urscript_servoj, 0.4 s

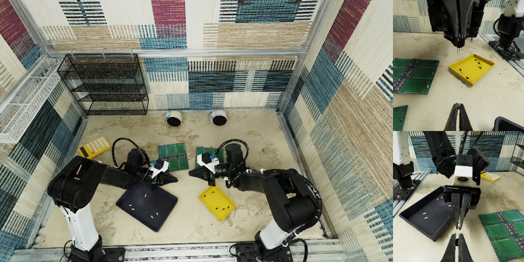R joints 20 92 34 29 -67 -26, 267 -51 139, 3 98 -18, 100 -3 -2, 4. L joints -22 110 41 31 72 33, 271 25 78, -12 -97 -19, -99 11 7, 3. Camera -127 -61 884, 63 -1 -77, -3 -100 -1
servoj([0.3465, 1.6038, 0.6016, 0.5117, -1.1645, -0.4520]) # right
rq_move(245) # right
servoj([-0.3883, 1.9189, 0.7212, 0.5352, 1.2483, 0.5766]) # left
rq_move(247) # left

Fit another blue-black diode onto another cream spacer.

servoj([0.4024, 1.7887, 0.5154, 1.2830, -1.1011, -0.0331]) # right
rq_move(255) # right
servoj([-0.4418, 2.0643, 0.6754, 1.3442, 1.2199, 0.0408]) # left
rq_move(255) # left
